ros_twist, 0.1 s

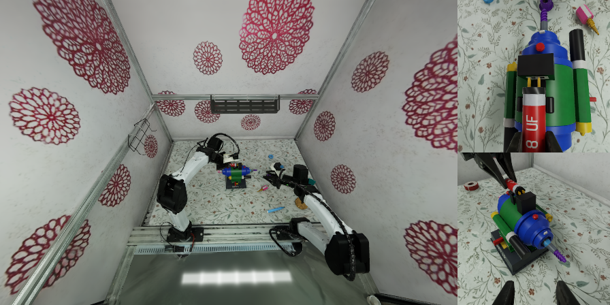R 268 -168 191, 53 77 -36, 82 -57 0, 35. L 351 54 183, 19 -59 -79, -98 -3 -21, 19. Camera -137 65 878, 65 -1 -76, -2 -100 0

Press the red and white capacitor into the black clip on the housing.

right_twist: {linear: {x: 0.000, y: 0.000, z: 0.000}, angular: {x: 0.00, y: 0.00, z: 0.00}}
right_gripper: {position: 0.035}
left_twist: {linear: {x: 0.000, y: 0.000, z: 0.000}, angular: {x: 0.00, y: 0.00, z: 0.00}}
left_gripper: {position: 0.000}
